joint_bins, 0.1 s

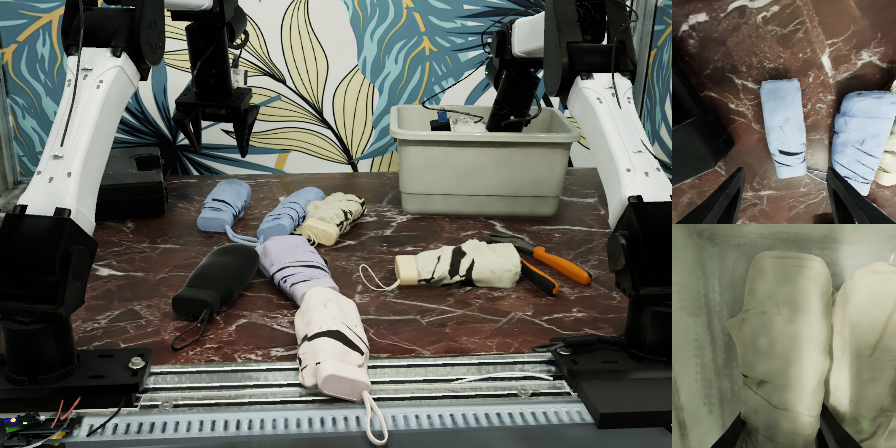R joints 1 147 135 -69 -12 -82, 530 -258 40, 13 21 -97, 99 -12 11, 45. L joints -16 134 129 -70 -1 0, 497 169 118, 24 -4 -97, -27 -96 -3, 72. Camera -663 61 416, 94 -6 -35, -6 -100 0

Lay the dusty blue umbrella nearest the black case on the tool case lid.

128 130 129 128 127 128 4 128 129 130 126 128 128 192
